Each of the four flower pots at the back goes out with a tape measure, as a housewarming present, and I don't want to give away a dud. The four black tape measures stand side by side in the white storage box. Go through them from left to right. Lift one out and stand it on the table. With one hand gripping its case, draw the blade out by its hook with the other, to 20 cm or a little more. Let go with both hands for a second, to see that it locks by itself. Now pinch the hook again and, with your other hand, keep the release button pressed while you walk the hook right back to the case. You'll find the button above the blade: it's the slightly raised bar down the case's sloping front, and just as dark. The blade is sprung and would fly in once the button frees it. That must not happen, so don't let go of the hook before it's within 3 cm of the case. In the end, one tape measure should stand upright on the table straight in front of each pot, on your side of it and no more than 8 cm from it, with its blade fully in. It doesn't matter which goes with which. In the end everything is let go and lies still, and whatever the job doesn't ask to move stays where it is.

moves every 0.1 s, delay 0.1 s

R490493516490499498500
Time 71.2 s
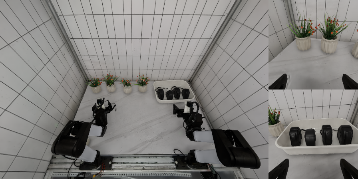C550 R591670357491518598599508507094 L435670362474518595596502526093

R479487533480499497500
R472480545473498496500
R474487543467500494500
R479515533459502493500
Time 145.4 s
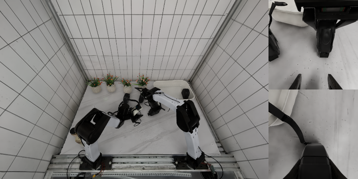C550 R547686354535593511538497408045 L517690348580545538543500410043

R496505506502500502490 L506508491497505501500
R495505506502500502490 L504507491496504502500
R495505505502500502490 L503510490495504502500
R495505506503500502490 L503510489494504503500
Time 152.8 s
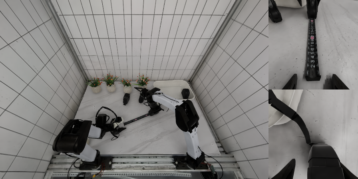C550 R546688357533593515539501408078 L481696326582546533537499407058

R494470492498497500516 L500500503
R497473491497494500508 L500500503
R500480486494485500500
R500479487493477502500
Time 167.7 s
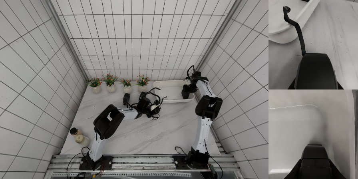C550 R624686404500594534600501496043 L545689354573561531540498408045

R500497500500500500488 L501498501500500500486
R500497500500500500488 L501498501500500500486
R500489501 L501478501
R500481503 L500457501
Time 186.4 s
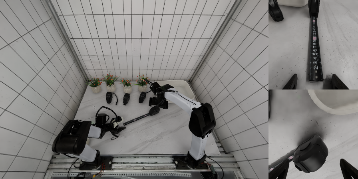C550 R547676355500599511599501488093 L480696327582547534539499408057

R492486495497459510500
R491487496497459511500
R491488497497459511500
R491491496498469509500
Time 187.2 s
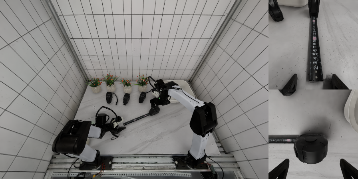C550 R547674355488599504593510535093 L480696327582547533539499408058

R493498497499495504500
R494498498499497503500
R496498499
R497498500
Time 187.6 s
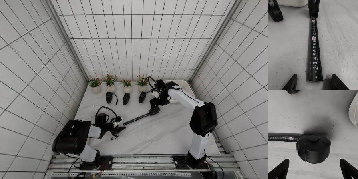C550 R546673354485599502591513538093 L480696327582547533538498408058

R498499500
hold
hold
hold
R500503499 L500500500500500500460
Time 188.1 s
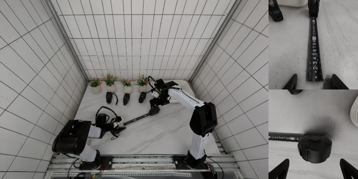C550 R545673354484599502591514539093 L480696327582547533538498408058

R500507498 L500500500500500500460
R499512497 L500500500500500500473
R500516495 L500500501500499500488
R499519497 L500500501500499500488
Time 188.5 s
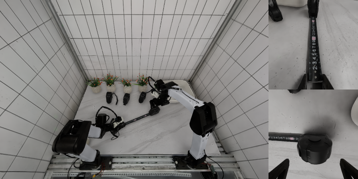C550 R546675353485599501591514538093 L481696326582547533538498408023

R497519499 L499500501500499500488
R496515500
R496514500
R497510500
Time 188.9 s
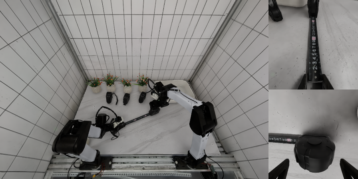C550 R545679353484599501591514539093 L481695326582547533538498408023

R499508500
R500507499
R500506498
R500506498
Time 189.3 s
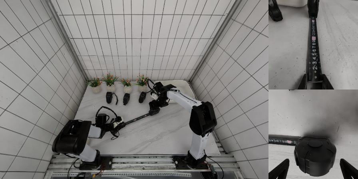C550 R545680353484599502591514539093 L481695326582547533538497408023

R500506497
R500506497
R500504498
hold
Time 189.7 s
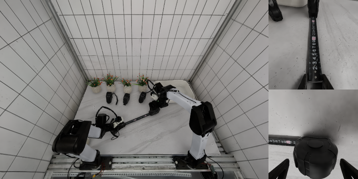C550 R544681353484599501591514538093 L481695326582547533538497408023

hold
hold
hold
hold
R501500500500499500475
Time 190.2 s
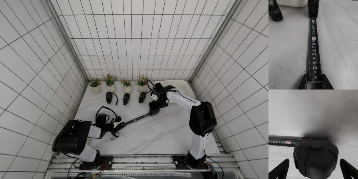C550 R544681353484599501591514538093 L481695326582547533538497408023

R501500500500499500475
R501499500500499500487
R500499499500499500493
R500499499500500500493
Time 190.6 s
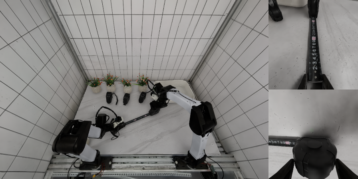C550 R545681353485599502592513538075 L481695326582547533539497408023

R500499500500500500493
R500499500500500500504 L507500503
L513500506
R500499499500500500490 L528500513
R499499500 L539500519
R500499500500500501504 L548500523
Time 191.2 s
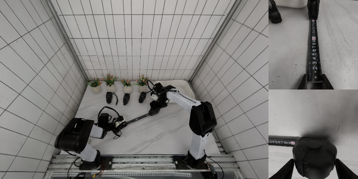C550 R545681353485599501592513538075 L488696329582547533538499408023

L550500523
L549500523
L549501523
L549501523
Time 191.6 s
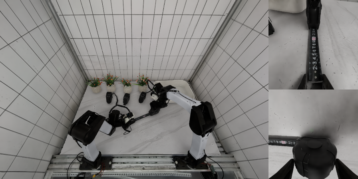C550 R545681353485599501592513538075 L504696337582547533538499408023

L549501523
L547502523
L546502522
L539502519
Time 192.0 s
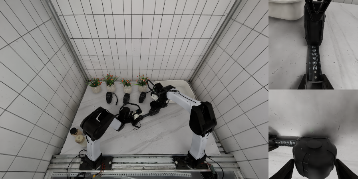C550 R545681353485599501592513538075 L521696344582547533538499408023

L532503517
L521503512
L514503508
L507503504
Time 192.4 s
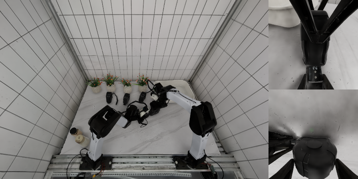C550 R545681353485599501591514538075 L530696347582547534539499408023

L504503502
L503503502
L502503502
L502503501
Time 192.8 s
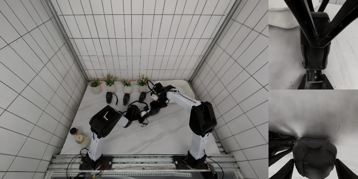C550 R545681353485599501591514538075 L531696348582547534539499408023

L500503499
L499503499499501500518
L499503499499501500518
L499503499499501501513
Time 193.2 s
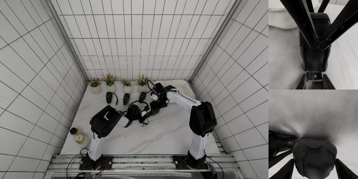C550 R545681353485599502591514538075 L531696348582546533538498408039

L498503500
L498503500
L498503500
R499500500500500500519 L498503500
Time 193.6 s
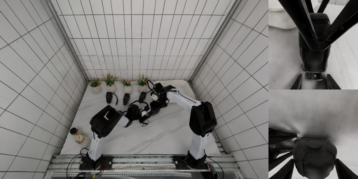C550 R545681353485599502591514538075 L531696348582547533538498408039

R499500500500500500519 L498503500
R501500500500500499512 L498503500
R503500501 L498502500
R503500501 L499502499
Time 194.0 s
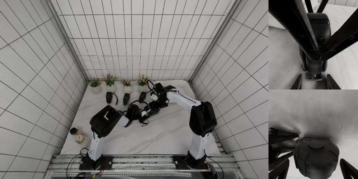C550 R544681352483598501591516538093 L531696348582547532537498407039

R503500501 L499502499
R506481501 L493496497
R509461500 L488490495
R524451497506503498500 L483482492
R540451493512506498500 L481475490499499501500
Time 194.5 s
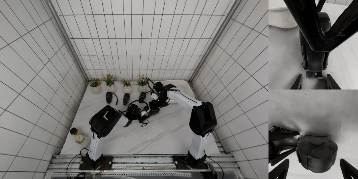C550 R544675353482598503591516539093 L528696348581549532538497408039

R560459485516509497500 L492462493499500504524
R569466484519511497500 L505448497500500506523
R570472488522511497500 L516437503502501506528
R568474493524511497500 L523429509504501505517
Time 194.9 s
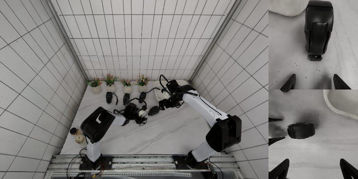C550 R565662345484597520595510529093 L523691346573561530543493410071

R567473496526511497500 L529437508505502501509
R566471498526511497500 L529450506505503499500
R544479503520506497500 L522463503506502497500
R521487508512501497500 L517469502506502495500
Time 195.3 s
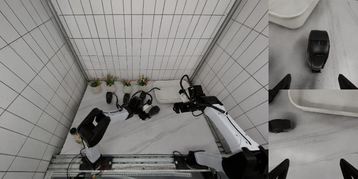C550 R587654340491589544599503515093 L529681348569567529542495410079

R502496511506497498500 L515472503507502493500
R499501510503498499500 L516470504508502492500
R500501508 L518467505509503491500
R499502507 L519467506509503490500
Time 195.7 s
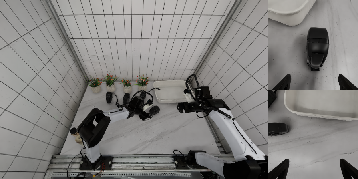C550 R588653342491588547598501517093 L528683347567569527543494410079

R499502506 L518467506509502490500
R499501504 L515469507509502491500
R500500502 L511474506507501492500
L508478505506501494500
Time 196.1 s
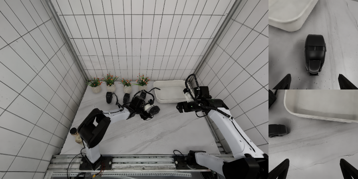C550 R588653343491587548598501518093 L531679348570565529541497409079

L505483503504501495500
L503491501502501497500
L501498500
L499503499
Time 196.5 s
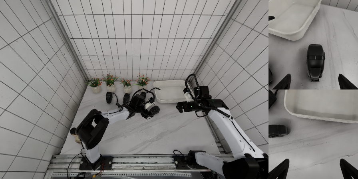C550 R588653343491587548598501518093 L533674349574560532540499408079

L498504499
L498504499
L498504499
L498504500
L498504499
L498503499
L498503499
L498504499
L508514502499499501500
L517526504499498501500
L525534508499497502500
L528539511499496502500
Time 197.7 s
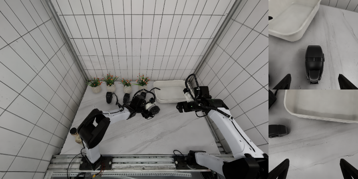C550 R588653343491587548598501518093 L536679349574561530540497408079

L527531514501496501500
L525521518502496499500
L519512517503497499500
L513509515503497499500
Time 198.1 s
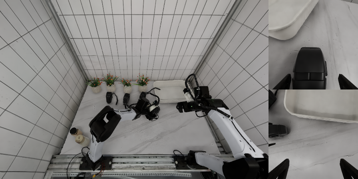C550 R588653343491587548598501518093 L544687352573562531541497409079

L507507509502498500500
L505508506
L504508505
L503509505
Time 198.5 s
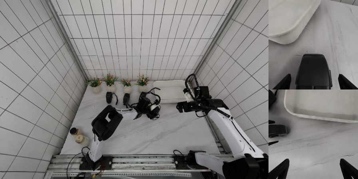C550 R588653343491587548598501518093 L545686353573561532541498409079

L503509504
L503510504
L502508503500498501460
L501505502500499500460
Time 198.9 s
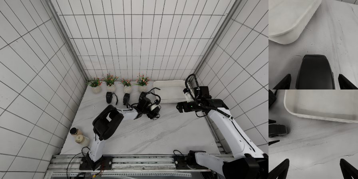C550 R588653343491587548598501518093 L545689354572561532542498409060

L501500501500499500470
L501499500500500500487
L501499501500500500487
L501499501500500500487
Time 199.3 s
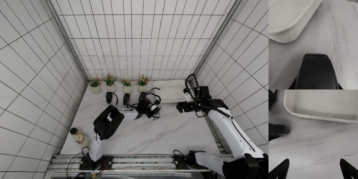C550 R588653343491587548598501518093 L545689354572562533543498410044

L501478501
L501458501
L495444500501496499490
L489430499503492497490
L473426499505481495490
